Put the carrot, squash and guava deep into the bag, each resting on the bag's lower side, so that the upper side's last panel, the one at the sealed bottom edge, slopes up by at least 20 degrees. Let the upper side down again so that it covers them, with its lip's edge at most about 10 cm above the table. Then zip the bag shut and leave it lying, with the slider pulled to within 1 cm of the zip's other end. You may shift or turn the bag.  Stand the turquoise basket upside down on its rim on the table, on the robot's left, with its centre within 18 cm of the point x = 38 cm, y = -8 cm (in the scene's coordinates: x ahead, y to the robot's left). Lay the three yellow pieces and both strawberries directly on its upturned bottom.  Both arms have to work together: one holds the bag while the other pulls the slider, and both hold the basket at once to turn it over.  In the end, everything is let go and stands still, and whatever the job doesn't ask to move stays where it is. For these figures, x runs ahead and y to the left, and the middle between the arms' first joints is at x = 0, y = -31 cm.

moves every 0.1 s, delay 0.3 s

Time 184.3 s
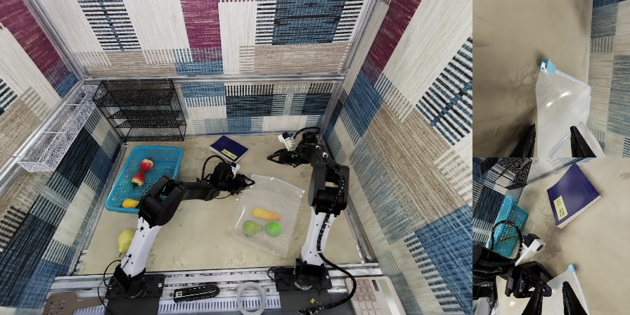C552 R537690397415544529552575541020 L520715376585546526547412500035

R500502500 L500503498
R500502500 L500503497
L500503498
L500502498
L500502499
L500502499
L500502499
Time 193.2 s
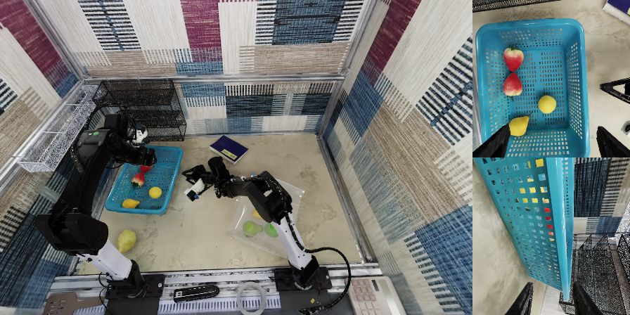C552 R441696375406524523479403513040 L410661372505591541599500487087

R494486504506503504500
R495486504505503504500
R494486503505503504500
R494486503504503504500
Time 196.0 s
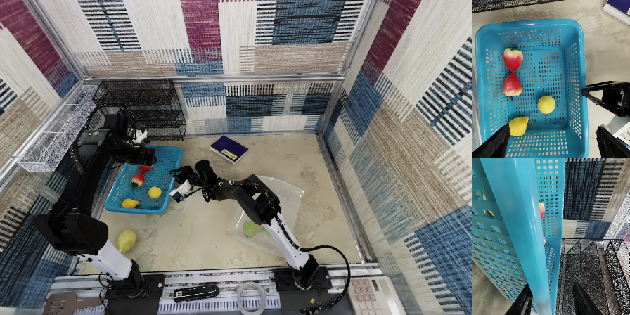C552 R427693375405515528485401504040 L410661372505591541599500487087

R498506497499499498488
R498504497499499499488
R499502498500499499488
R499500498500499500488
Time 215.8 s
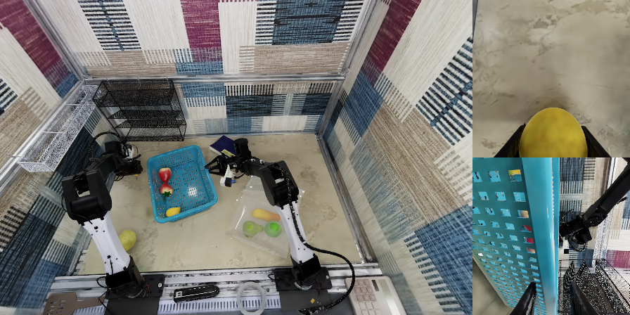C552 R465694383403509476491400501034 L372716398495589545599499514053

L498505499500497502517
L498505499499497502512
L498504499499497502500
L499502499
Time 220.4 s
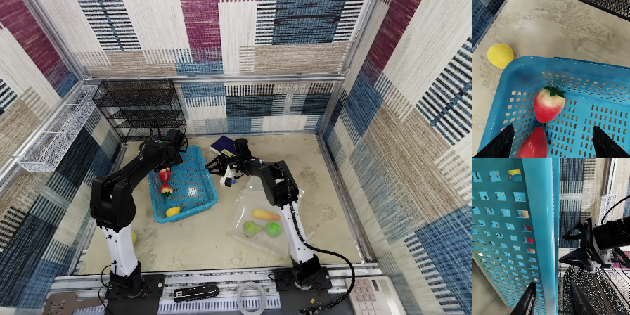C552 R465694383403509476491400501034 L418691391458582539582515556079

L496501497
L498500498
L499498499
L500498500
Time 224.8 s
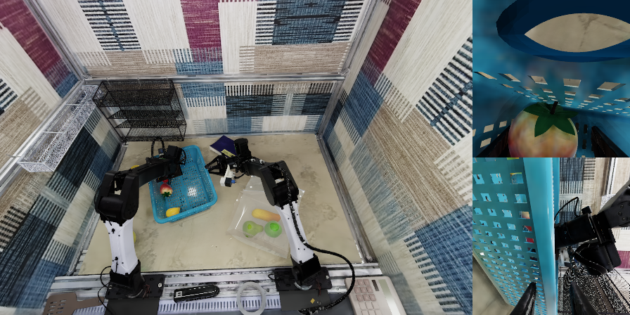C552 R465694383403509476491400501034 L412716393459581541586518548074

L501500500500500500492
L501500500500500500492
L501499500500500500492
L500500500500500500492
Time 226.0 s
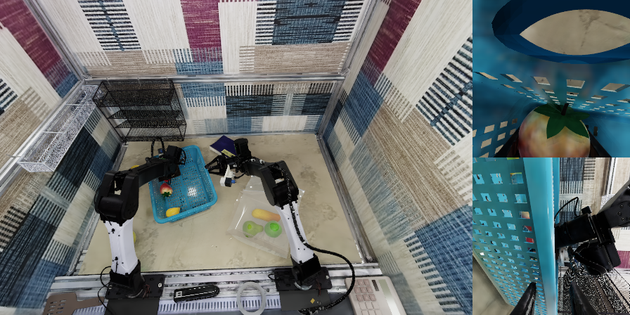C552 R465694383403509476491400501034 L411716393459581541585518549054

L512411491503501499500
L510424495505501499500
L508426490504501499500
L506431484501501500500
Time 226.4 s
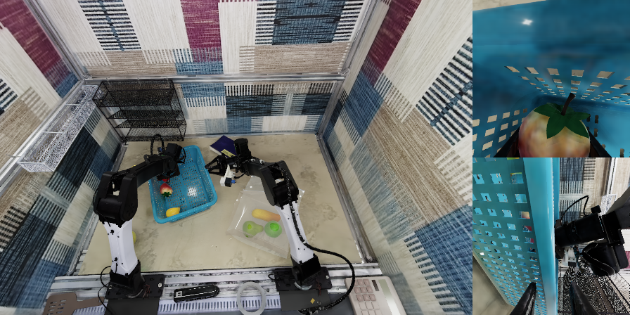C552 R465694383403509476491400501034 L412710391459583538586521547054

L500431471
L494427460502502500500
L484445452503502500500
L479466451503502500500
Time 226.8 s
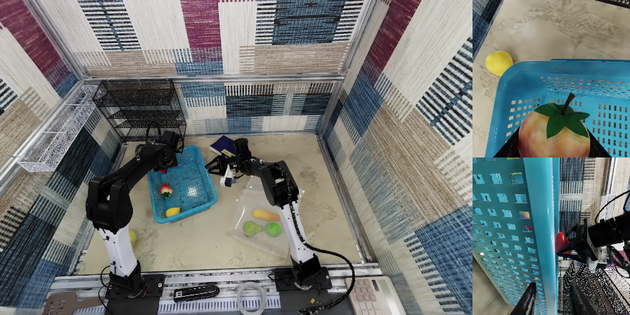C552 R465694383403509476491400501034 L415691390460582540587520545054

L476490452
L483497470
L483496476503502499500
L483493477505503498500
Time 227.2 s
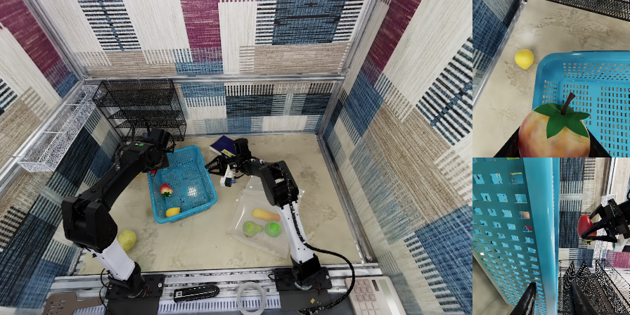C552 R465694383403509476491400501034 L411677374460582541588520544054

L479495468505503498500
L484489478506503498500
L486490480507504499500
L485494479506504499500
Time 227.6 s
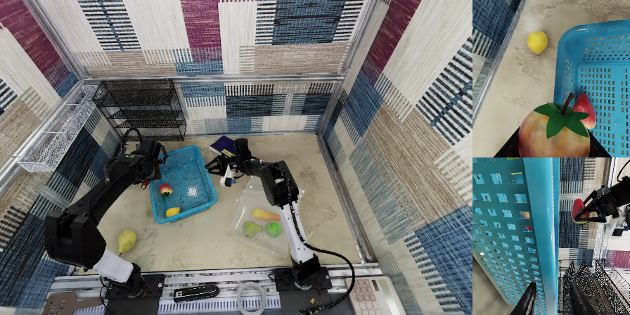C552 R465694383403509476491400501034 L405681365461583539588522543054

L480499470505504499500
L485494479505503499500
L486493480506504499500
L485495479506504499500
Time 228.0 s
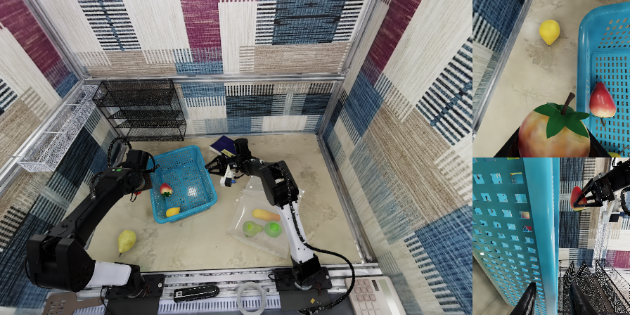C552 R465694383403509476491400501034 L398682353462583540589521541054

L480501470504504499500
L485497479505504500500
L487495481505505500500
L486498479505505500500
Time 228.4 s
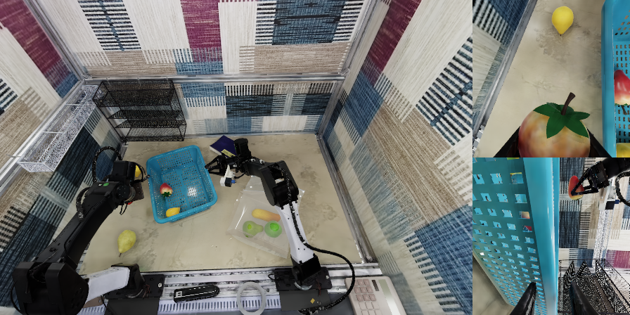C552 R465694383403509476491400501034 L392684343463583541589520541054

L480501471504505500500
L487498480505505500500
L488497481505506500500
L487500479504507500500
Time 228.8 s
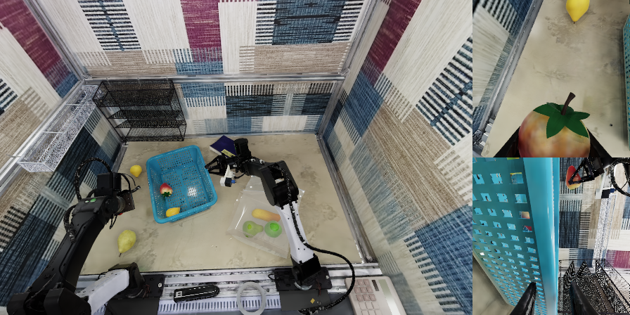C552 R465694383403509476491400501034 L387685335463583541589519541054

L482503471503507500500
L488500480503507501500
L491500481503509501500
L490502479503510501500
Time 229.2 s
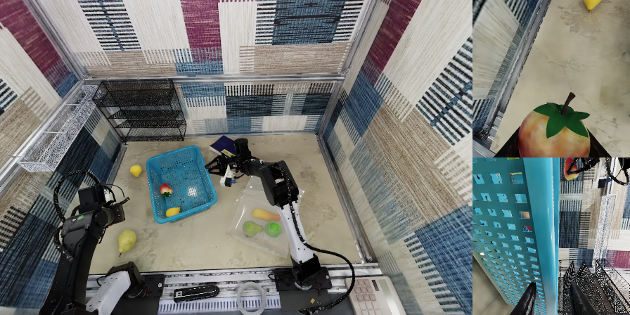C552 R465694383403509476491400501034 L379687324463583543589518542054

L484504470503509500500
L491501480503510501500
L494504486503513501500
L493509487503514501500
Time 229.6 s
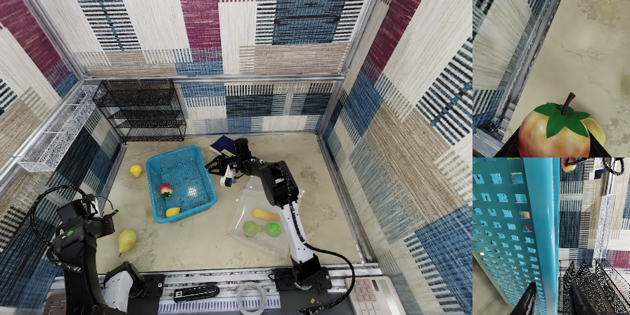C552 R465694383403509476491400501034 L374688315463583542589518543054

L485514479504511501500
L490509488504511502500
L495515500505514503500
L495522509505514505500
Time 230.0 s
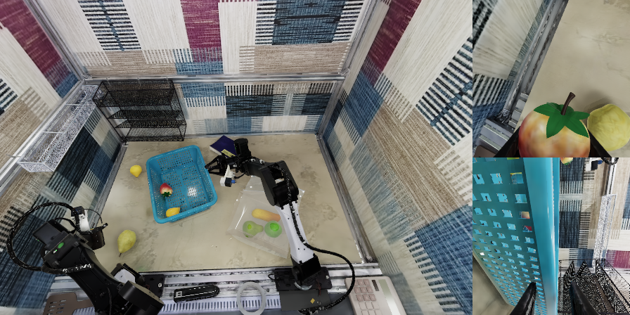C552 R465694383403509476491400501034 L368692305464583542589517542054

L490529507505511505500
L488520506505508506500
L485512510506506508500
L486507514507505509500
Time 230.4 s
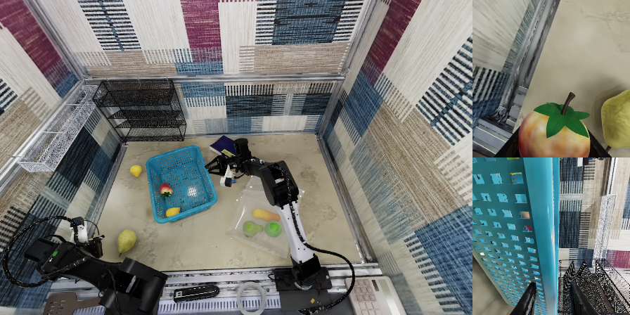C552 R465694383403509476491400501034 L367703300471585543592513536054

L488508514506504508500
L490503512506503507500
L490500512506503507500
L491500511506502506500
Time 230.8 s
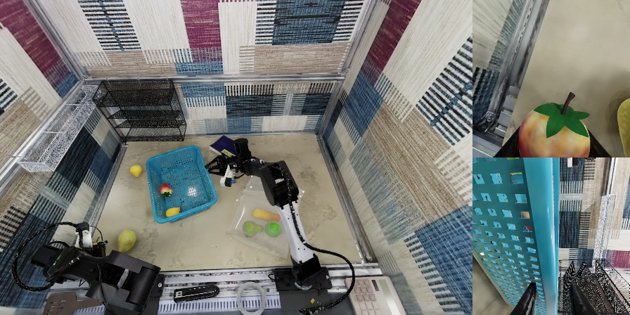C552 R465694383403509476491400501034 L365710300471585544593514534054

L492501511505502505500
L494501511505502504500
L494501511505502504500
L493501510505501504500
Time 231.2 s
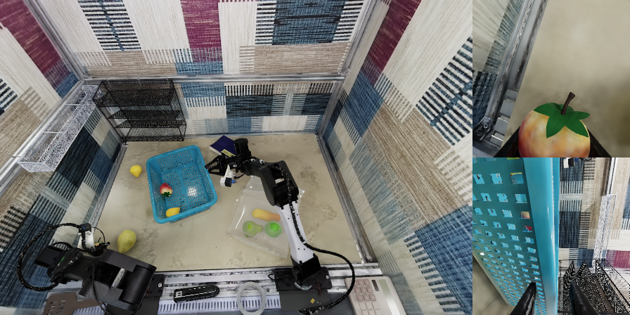C552 R465694383403509476491400501034 L364713301470584545593515533054

L494501510505501504500
L494498509505501504500
L494495508505501504500
L494493508504500504519
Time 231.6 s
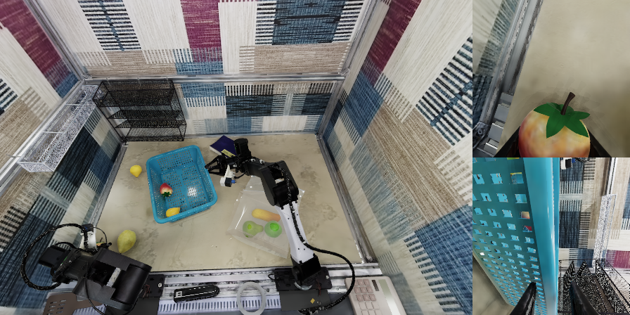C552 R465694383403509476491400501034 L364717302471584545593516532054

L495493508504500503519
L496494507504500503512
L496494506504500503500
L497495505503500502500
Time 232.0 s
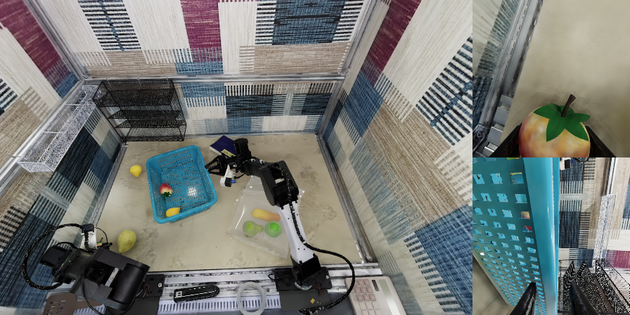C552 R465694383403509476491400501034 L363717303470583546593517532072

L499496504503501501500
L500497504
L500498503
L500498501
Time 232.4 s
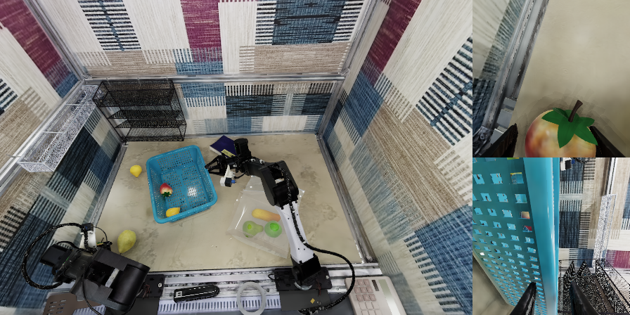C552 R465694383403509476491400501034 L362716303468582547593518533072

hold
hold
hold
hold
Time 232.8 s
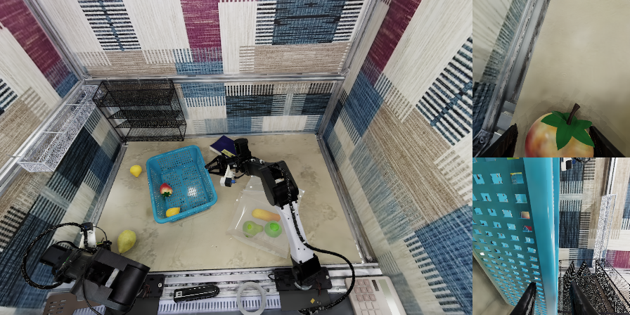C552 R465694383403509476491400501034 L363716304468581549593517532072

L501489498
L503477496
L503466494
L503461493
L509461491493508498500
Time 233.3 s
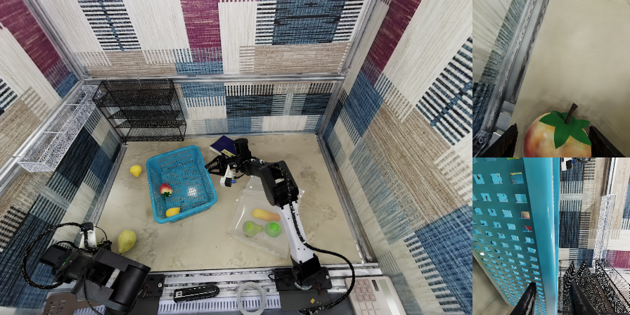C552 R465694383403509476491400501034 L363715304468581549593517532072

L514461490488514496500
L521460494484519495500
L528463496481521495500
L539475502479521494500
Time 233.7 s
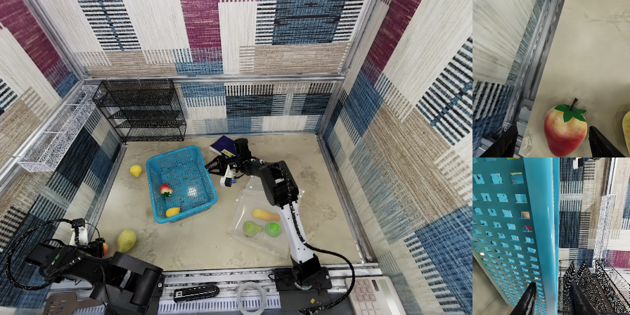C552 R465694383403509476491400501034 L362699303467580549594522528072

L545485505478521494500
L535495499482513495500
L531499500482510497500
L529500503481508498500
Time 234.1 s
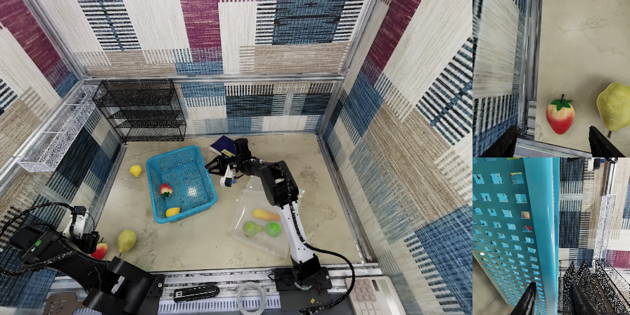C552 R465694383403509476491400501034 L368687306477586546597523505072

L523498505485507500500
L521497506485506501500
L521498507483505502500
L518497507486505502500
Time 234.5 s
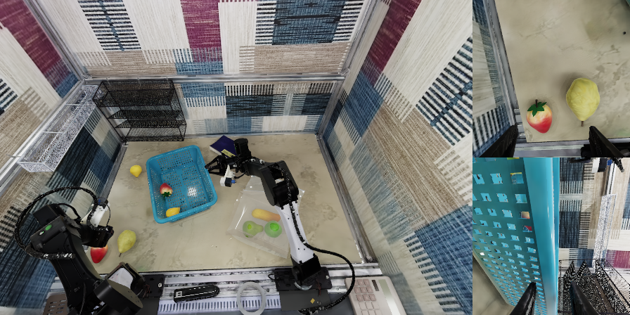C552 R465694383403509476491400501034 L383685312490593536595519477072

L518496508486506503500
L519497508485506503500
L517495508487506503500
L518495510486507503500
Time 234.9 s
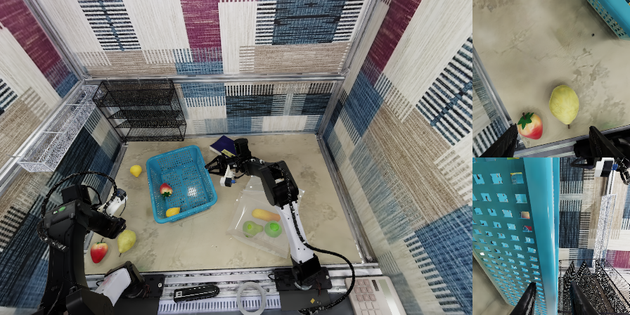C552 R465694383403509476491400501034 L390685317495596526593515465072

L519496510485508504500
L517496508487507504500
L519497509487509504500
L521495509485510504500
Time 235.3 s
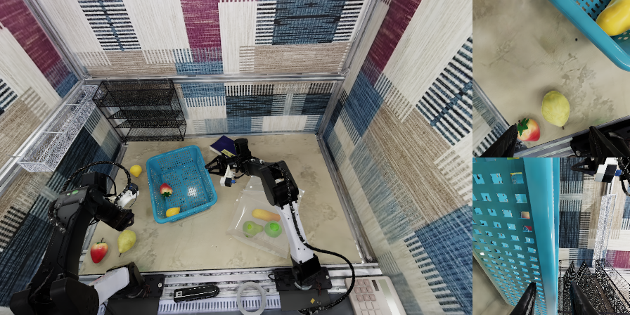C552 R465694383403509476491400501034 L399684323498599514587509451072

L516495508487509504500
L519496510487510504500
L521496509487511504500
L516496507489510504500
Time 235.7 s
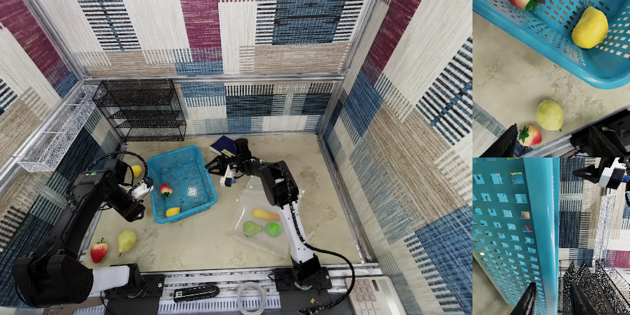C552 R465694383403509476491400501034 L406683329499600506580504440072

L520497509491512504500
L521496508492513503500
L517495507493511503500
L520499509493514503500
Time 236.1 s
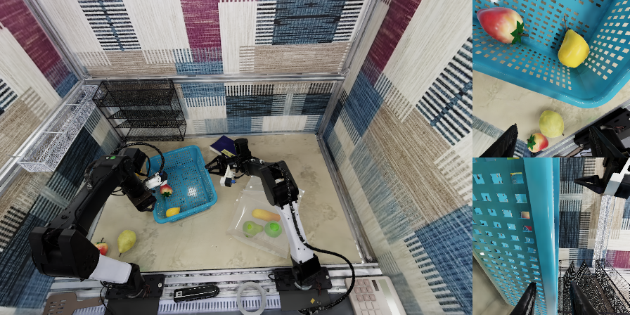C552 R465694383403509476491400501034 L415683336499600498571499429072

L520501508493514503500
L518502508493514502500
L514509504492510503500
L507514499491506503500
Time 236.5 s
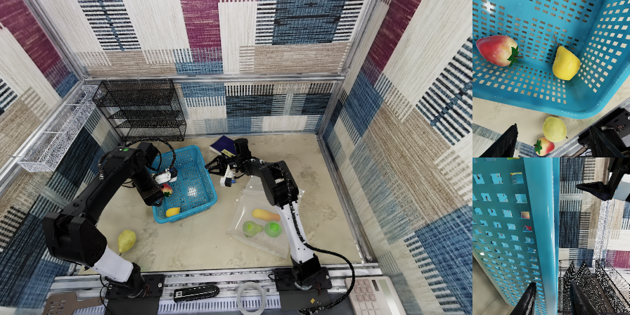C552 R465694383403509476491400501034 L423682342499600496561498421072

L504516497491503504500
L504515497492503503500
L503512498494502503500
L502510498495502503500
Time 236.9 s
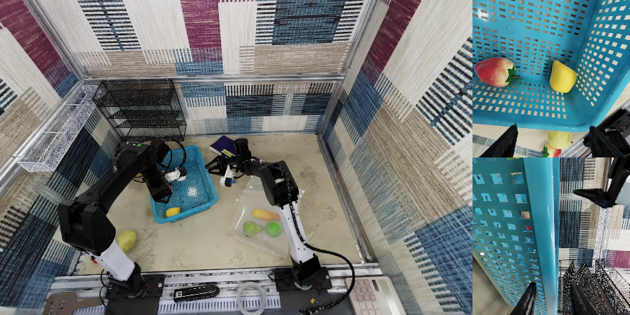C552 R465694383403509476491400501034 L428684344498600492556494417072

L502510498495501503500
L502510498495501503500
L502511498494501504500
L501510498494501504500
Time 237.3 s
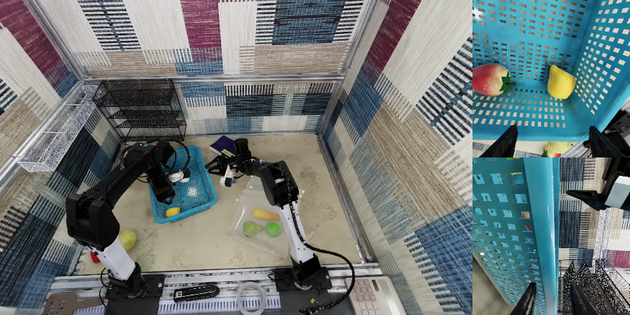C552 R465694383403509476491400501034 L430688345498599489554492416072

L500507497495500503500
L498503497497500503500
L497500497497500503500
L497500496497500503500
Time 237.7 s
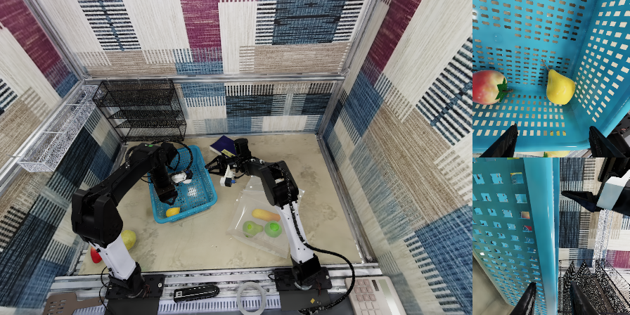C552 R465694383403509476491400501034 L431691346497599486553490416072

L497500495497500503500
L497500495497500503500
L497500495497500503500
L497500496497500503500
L496501497497500503500
L497501498
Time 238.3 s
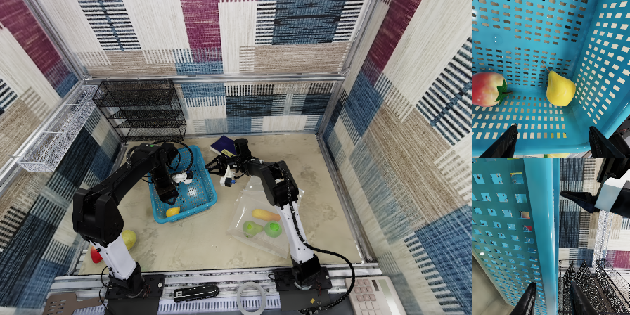C552 R465694383403509476491400501034 L431691346497599486553489416072

L497500498
hold
hold
hold
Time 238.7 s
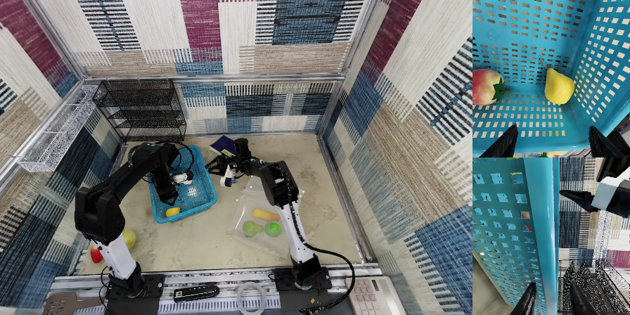C552 R465694383403509476491400501034 L430691345495598483554488416072

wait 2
L498514496498503500500
L495528491496505501500
L494531490495506502500
L495536491496507501500
L497536496498507501500
